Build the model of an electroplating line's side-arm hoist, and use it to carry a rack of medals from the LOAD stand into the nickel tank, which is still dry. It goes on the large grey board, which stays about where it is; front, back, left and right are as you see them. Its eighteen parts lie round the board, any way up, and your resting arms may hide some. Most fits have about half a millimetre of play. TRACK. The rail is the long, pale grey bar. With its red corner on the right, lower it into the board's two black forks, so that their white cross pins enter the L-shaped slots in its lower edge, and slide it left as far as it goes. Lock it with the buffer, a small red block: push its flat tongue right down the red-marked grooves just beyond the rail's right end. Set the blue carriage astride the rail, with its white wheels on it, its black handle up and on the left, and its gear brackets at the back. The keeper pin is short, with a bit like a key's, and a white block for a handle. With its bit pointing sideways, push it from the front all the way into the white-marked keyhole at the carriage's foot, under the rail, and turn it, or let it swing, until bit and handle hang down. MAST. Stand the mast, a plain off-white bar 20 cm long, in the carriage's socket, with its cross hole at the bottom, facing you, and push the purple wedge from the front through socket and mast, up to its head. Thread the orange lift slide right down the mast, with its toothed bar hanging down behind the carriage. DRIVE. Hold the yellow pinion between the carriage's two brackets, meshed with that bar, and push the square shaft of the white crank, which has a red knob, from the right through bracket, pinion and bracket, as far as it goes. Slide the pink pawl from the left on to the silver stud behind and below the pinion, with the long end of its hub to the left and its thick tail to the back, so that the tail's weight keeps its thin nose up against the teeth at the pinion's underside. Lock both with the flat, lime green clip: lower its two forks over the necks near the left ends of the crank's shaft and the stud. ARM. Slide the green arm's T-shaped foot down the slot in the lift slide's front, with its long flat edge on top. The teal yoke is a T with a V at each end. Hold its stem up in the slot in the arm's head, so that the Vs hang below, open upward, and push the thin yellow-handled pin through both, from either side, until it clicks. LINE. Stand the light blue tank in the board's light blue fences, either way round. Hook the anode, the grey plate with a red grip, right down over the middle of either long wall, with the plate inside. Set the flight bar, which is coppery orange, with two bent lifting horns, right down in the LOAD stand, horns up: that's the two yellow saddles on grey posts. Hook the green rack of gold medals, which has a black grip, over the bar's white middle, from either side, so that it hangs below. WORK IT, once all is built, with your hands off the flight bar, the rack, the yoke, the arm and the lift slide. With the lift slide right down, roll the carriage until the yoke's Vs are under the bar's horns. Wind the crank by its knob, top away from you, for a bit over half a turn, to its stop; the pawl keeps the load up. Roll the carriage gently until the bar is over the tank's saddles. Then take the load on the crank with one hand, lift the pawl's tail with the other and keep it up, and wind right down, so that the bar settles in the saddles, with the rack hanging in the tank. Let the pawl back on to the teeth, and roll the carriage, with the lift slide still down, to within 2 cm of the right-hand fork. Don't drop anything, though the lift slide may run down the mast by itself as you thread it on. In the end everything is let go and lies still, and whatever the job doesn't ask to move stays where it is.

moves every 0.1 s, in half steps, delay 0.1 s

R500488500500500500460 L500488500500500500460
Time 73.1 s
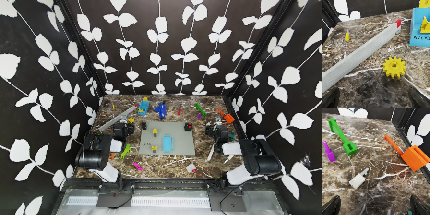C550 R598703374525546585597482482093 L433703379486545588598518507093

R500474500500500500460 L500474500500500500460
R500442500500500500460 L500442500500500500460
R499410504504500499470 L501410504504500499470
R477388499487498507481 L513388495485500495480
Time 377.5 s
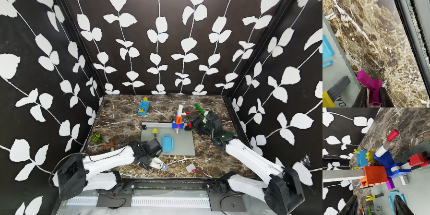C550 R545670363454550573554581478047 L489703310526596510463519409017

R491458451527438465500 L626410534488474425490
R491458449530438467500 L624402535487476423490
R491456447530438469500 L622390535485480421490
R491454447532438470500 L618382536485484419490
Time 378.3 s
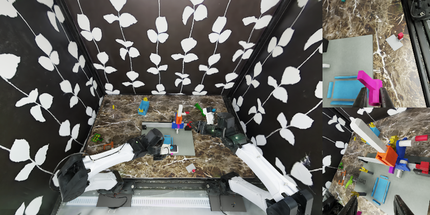C550 R545660351433548557573559534047 L514685319574567509498516401017

R490450437543440482500 L574338519488510417490
R488448435546440484500 L564334511491514418490
R488450433546442486500 L547340502494518426490
R489450429547442490500 L536346494495522431490
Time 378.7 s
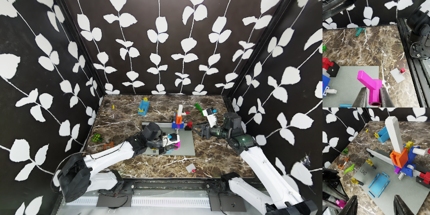C550 R545654344424544548565543563047 L523669323591540506503507400017

R489450429549444491500 L522362489499522441490
R488450427550444495500 L514378487501522447490
R488452425551446497500 L507396486505520456490
R488454425551446499500 L505414485505518464490
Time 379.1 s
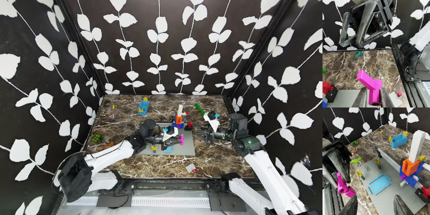C550 R544648336416538539549521585047 L525655324598518499498503400017

R486458425552446503500 L503438485505514474490
R486462425550448506500 L501452487506512482490
R483478432543450511500 L502462489507508486490
R480494437537452512500 L500468492506506489490
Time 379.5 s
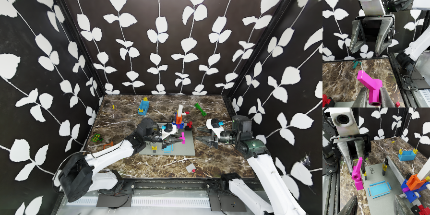C550 R543644327409530528528497596047 L526649323599510494494503400017

R476524454515460513500 L503468493506506489490
R475544471501468512500 L503468493506506489490
R479542486492478510500 L501472496506504490490
R480532492488484509500 L502478498505502493490
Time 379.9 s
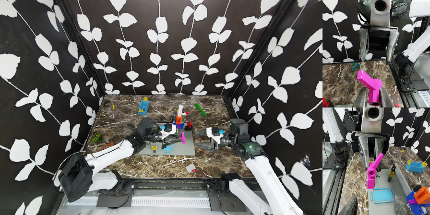C550 R540648322404525516513489598047 L526648322599507492492503400017

R486510493493490508500 L502484500505500495490
R492498490495492507500 L502488500
R496492491495494505500 L500492500
R496494491491494506500 L500494500
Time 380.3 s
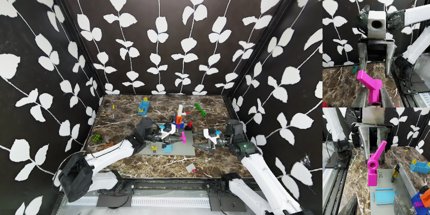C550 R538652323404524513511490599047 L526646322600505492492505400017

R497496488491494506500 L500496500
R497494486493494506500 L500496500
R497496488493494504500 L500496500
R498500492494496501500 L500496500
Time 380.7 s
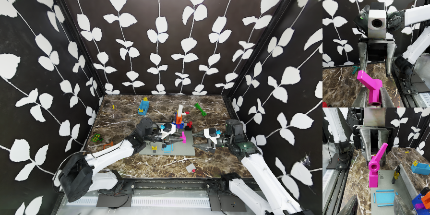C550 R538651322403522511509491599047 L526646322600505492492505400017

R499500494494498501500
hold
hold
hold
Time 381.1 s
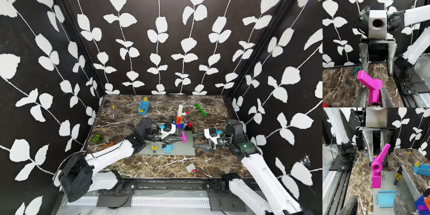C550 R538651321403521510508493599047 L526646322600505492492506401017

hold
hold
hold
R489502504
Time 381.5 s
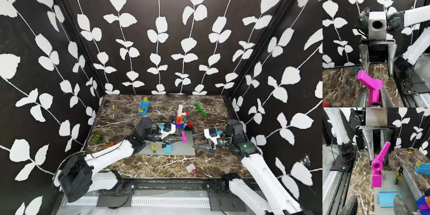C550 R538651321403522509508494599047 L526645322600504492492506401017

R477506505498500500500
R467508509
R467512517
R476506524504508499500
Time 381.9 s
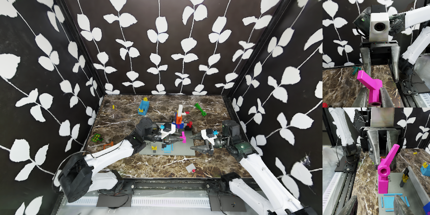C550 R534652319402521504503497600047 L526645322600505492492506401017

R479502527506510499500
R481502527506510501500
R480506523506510501500
R486506521506510501500
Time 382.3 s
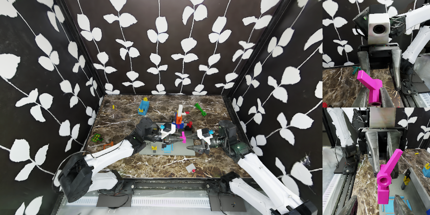C550 R530653320402521504503498600047 L526646322600505492492506400017

R488502521508510498500
R486502521508510498500
R484504520508508498500
R484504522506508501500
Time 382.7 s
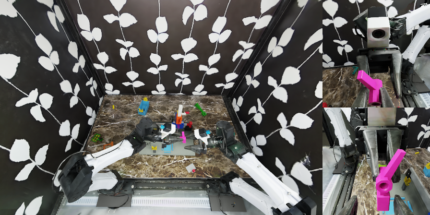C550 R527654320403522504504498600047 L526646322600505492492506400017

R490502521506508501500
R496502519506510501500
R499500516508508500500
R499500515508508500500
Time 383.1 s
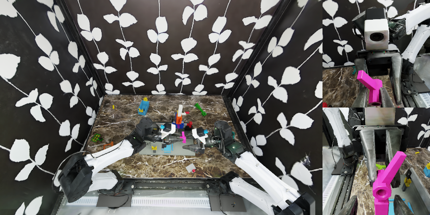C550 R526654321403522505505499600047 L526646322600505492492506400017

R501500514508506500500
R501500514506506501500
R500500510506506501500
R500500508504504501500
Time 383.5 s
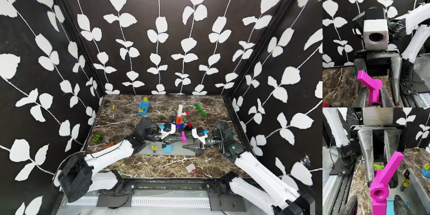C550 R526654322403522506506497600047 L526646322600505492492506401017

R501500506
hold
hold
hold
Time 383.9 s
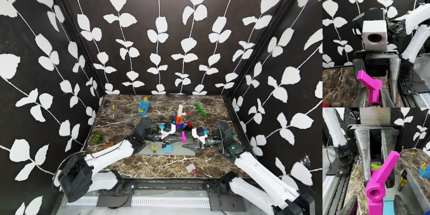C550 R526654323403522508507495600047 L526646322600505492492506401017

hold
R500500498500500500460
R500500498500500500460
R500500498500500500474
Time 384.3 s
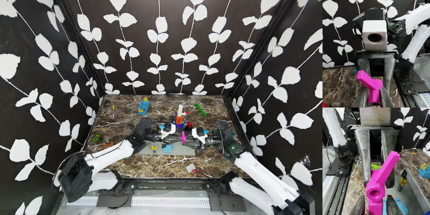C550 R526654323403522508507495600021 L526646322600505492492506401017

R502500500500500500485
R502500500500500500485
R500500500500500500485
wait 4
L500500500500500500514
L500500500500500500510
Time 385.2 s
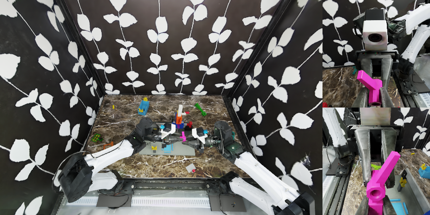C550 R526654323403522508507495600015 L526646322600505492492506400017

L500500500500500500508
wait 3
L492500502
L484500501
L478500501
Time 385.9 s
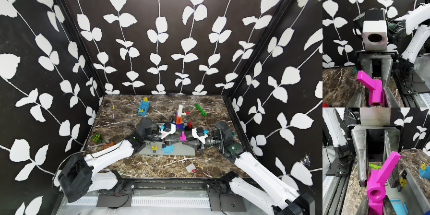C550 R526654323403522508507495600015 L525645322600505492492506400026

L474506502
L473514498495504503500
L472522496493504506500
L471526496493504508500
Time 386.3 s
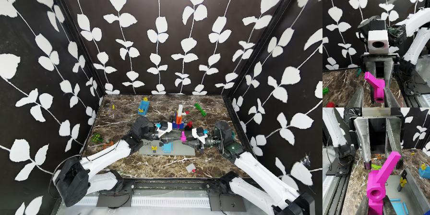C550 R526654323403522508507495600015 L522642323600502494494509401026

L472530494491504508500
L476532493491506508500
L478534492491506508500
L478534494491504506500
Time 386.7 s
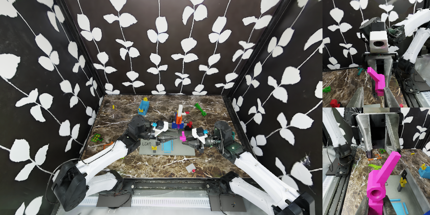C550 R526654323403522508507495600015 L518641324600502494494509401026

L478532492491504506500
L482530492491504506500
L490526492491504506500
L494528493491504506500
